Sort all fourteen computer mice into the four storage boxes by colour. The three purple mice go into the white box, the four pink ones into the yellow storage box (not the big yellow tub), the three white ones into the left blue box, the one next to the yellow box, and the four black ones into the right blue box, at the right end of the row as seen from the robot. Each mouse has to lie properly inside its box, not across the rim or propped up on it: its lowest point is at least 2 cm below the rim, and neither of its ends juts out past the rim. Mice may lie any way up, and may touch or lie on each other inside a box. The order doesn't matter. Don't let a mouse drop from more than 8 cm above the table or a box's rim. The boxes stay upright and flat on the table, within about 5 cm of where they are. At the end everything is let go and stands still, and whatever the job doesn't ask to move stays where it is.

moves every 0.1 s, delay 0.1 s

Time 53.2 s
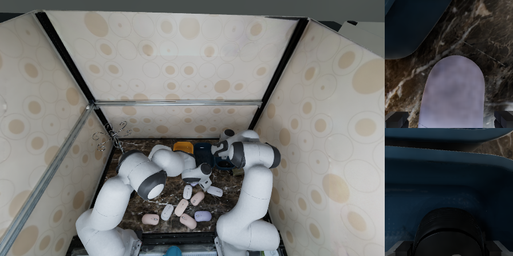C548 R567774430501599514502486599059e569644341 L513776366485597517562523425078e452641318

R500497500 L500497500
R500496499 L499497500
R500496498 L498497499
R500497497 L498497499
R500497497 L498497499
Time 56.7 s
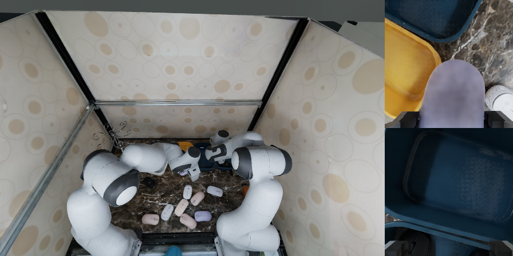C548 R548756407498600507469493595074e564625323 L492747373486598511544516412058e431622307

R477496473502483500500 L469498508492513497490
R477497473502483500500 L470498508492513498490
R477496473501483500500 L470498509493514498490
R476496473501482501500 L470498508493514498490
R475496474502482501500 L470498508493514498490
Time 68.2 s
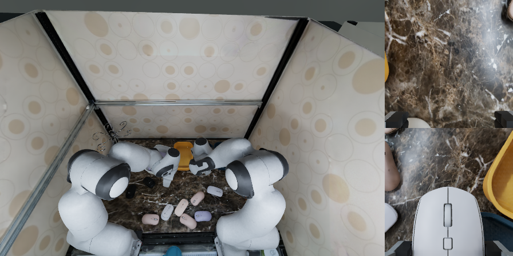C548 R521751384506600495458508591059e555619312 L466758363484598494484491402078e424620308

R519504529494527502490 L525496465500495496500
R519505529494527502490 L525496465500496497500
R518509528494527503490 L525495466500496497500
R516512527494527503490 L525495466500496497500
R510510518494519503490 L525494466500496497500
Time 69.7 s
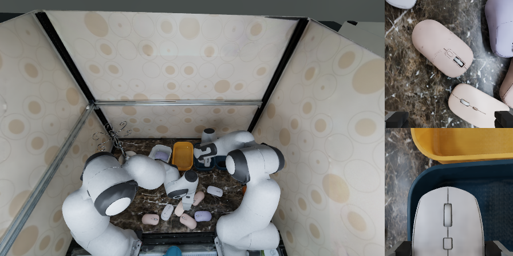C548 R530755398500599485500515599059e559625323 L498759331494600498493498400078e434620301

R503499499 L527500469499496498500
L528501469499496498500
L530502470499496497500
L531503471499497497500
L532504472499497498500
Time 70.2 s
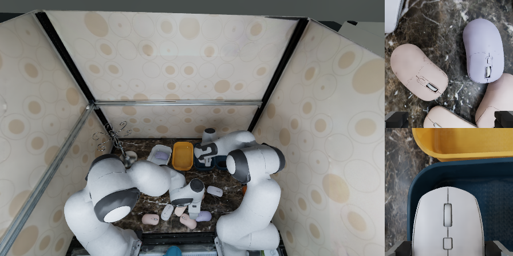C548 R530755398500599485499515599059e559625323 L507759319497600499497499400078e438620298

L531504475500498498500
L528504478
L525504482500498498500
L517504490
L514503494
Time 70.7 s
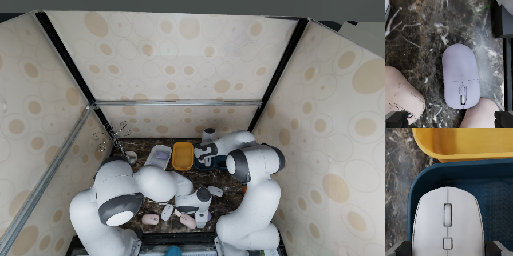C548 R530755398500599485499515599059e559625323 L516759310499600500499500400078e442622297

L512503496
L511503496
L512503495
L511503495500499500500
L511503495
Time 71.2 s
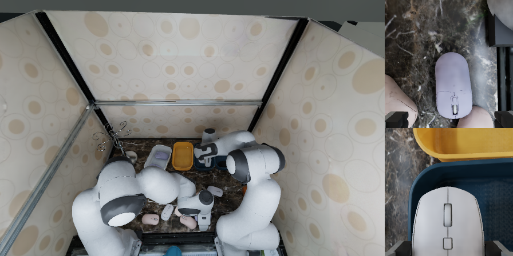C548 R530755398500599485499515599059e559625323 L519759308500600500500500400078e443623297

L511503495
L509503498
L507502500
L505502502
L504502503
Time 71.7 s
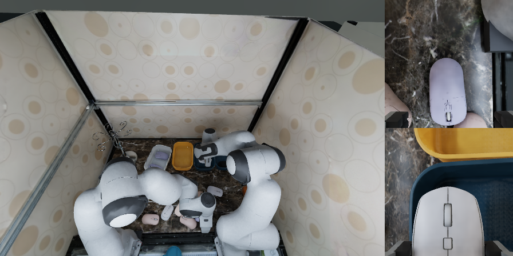C548 R530755397500599485499515599059e559625322 L521760306500600500501500400078e445623297

L503502503
L503502502
L503502502
L502502501
hold
hold
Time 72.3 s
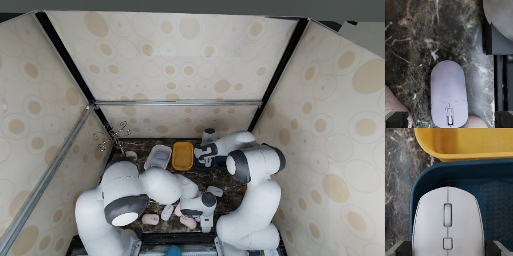C548 R530755397500599485499515599059e559625322 L522760307500600500501500400078e445624298

hold
hold
hold
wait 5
L503510501500496499500
R499500501 L506521503500493499500
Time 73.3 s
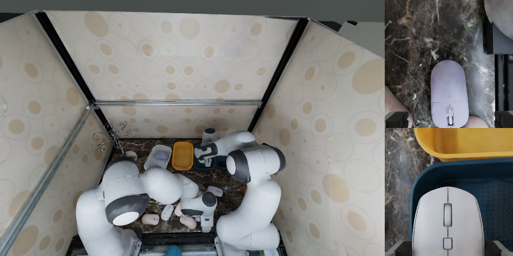C548 R530755397500599485499515599059e559625322 L522761307499600500502500400078e447625299

L507532503500494499500
L509541501499497499500
L507546499
L504548498
L503536498
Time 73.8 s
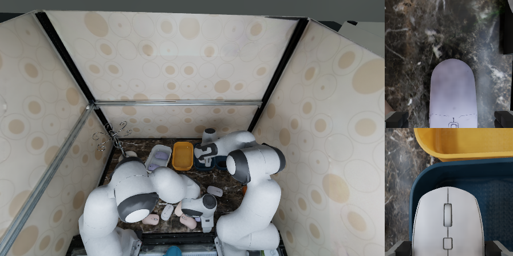C548 R530755397500599485499515599059e559625322 L522772307498600501506501400078e452630301

L504522499498499497500
L505510499499499497500
L506502500500500497500
L505500501
L505500500
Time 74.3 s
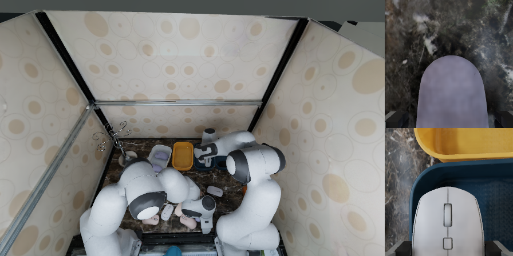C548 R530755397500599485499515599059e559625322 L522777307498600500506500400078e457634303

L503500500
hold
hold
hold
L499502499499500500460
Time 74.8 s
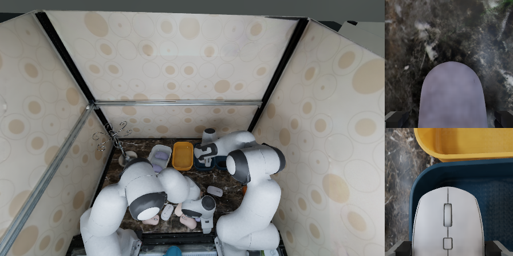C548 R530755397500599485499515599059e559625322 L523777307500600500506500400078e457634303

L499502499499500500460
L499501499499500500460
L499501499500500500460
L499501499500500500460
L499501499500500500460
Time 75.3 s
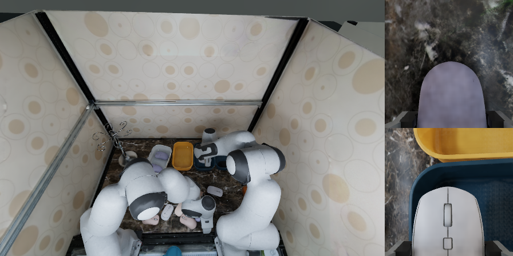C548 R530755398500599486500514599059e559625322 L523777307500600500506500400057e457634303

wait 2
L496487499
L492472498
L490460497
L486448506
L481441516500501502490
L480446519501502503490
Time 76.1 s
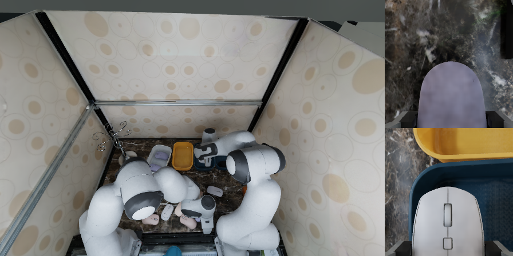C548 R530755398500599486500514599059e559625322 L523770307502600499507499400057e452630302

L472459527501503504490
L465472530500504504490
L460481533499504505490
L466486525499503504490
L466487526499503504490
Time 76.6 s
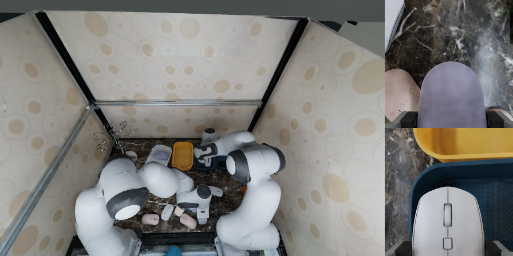C548 R530755398500599486500514599059e559625322 L514762319499600501504501400057e442624302

L467487526499504504490
L464486530499505504490
L469486525499504504490
L470486523500503504490
L472486521500503504490
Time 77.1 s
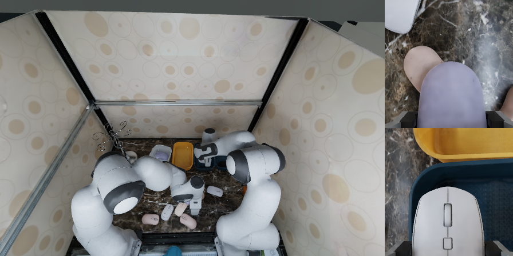C548 R530755398500599486500514599059e559625323 L505762330497600500501500400057e438623304

R499513504 L470486523500504504490
R498526507 L468486527500504504490
R498537508 L465487530500504504490
R498546509 L464487531500504504490
R500549505 L465487530500504504490
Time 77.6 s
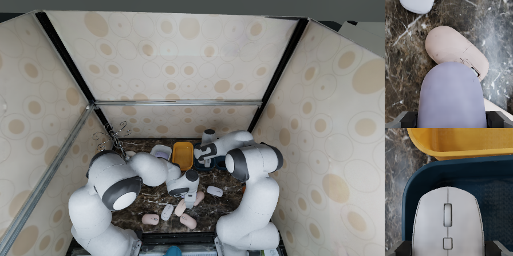C548 R530761398499599485501515599059e559628326 L497762339495600500498500400057e435622306

R502549501 L465487529500504504490
R502535501502498498490 L466486528500504504490
R502520502502498498490 L466486529500504504490
R501507504503498498514 L467483529500505504490
R501500506503498498509 L467481529500505505490
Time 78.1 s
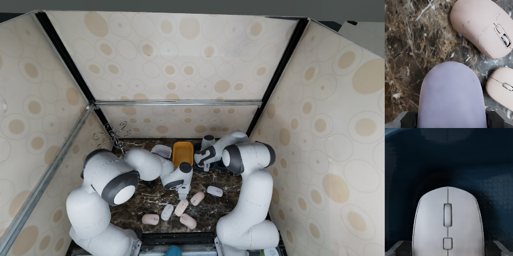C548 R530774397498599483502517599059e558634334 L487762350493600500495500400057e431622308

R502483503503498498509 L470476528500505505490
R502469500502497498500 L473471527500504504490
R503459496502498498500 L477470524500504504490
R498450489501496498500 L476468524500504503490
R494446481501494499500 L475468524499504503490
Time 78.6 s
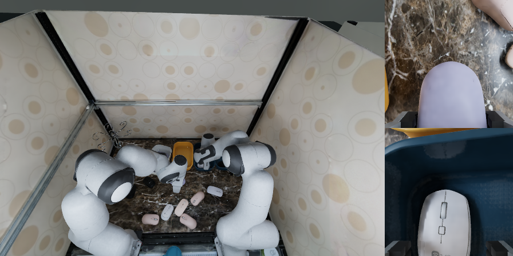C548 R529767400500599486500514599068e558632331 L478757360490599502491501400057e427620307

R495457479500495500500 L480473518499503503490
R490471467500492500510 L476477522498503503490
R485484459500489501510 L473481526498503503490
R480492452500486501507 L468483532498504503490
R484494459501488501500 L473485527498503503490
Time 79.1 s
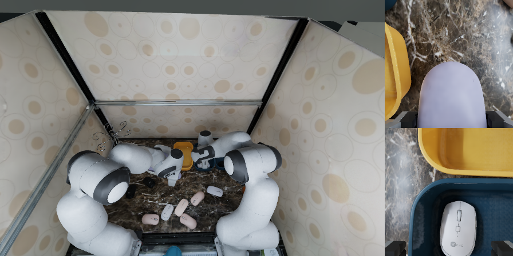C548 R522757392502599487492513599077e556625322 L470753369488599503487502401057e424619306

R483494460502487501500 L472487529498503503490
R482493460503485501500 L472489530498504503490
R479492457503483501500 L470491534498505504490
R485492463503486500500 L475493529498505503490
R484493462503486500500 L474495531498505504490
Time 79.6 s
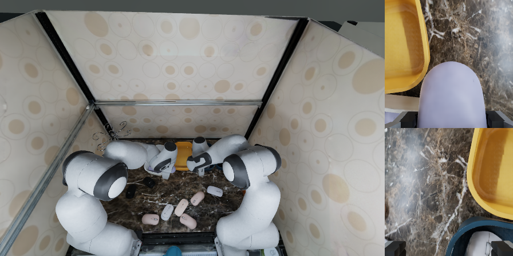C548 R513758380502599488478512597077e553622318 L460751380486599504485502401057e421620308

R484494461503485500500 L473496534498505504490
R481496458503483500500 L470497538498506504490
R487496464503486500500 L476497532498505504490
R486497463503485500500 L474500533498505504490
R486498463504484500500 L474502534498505504490
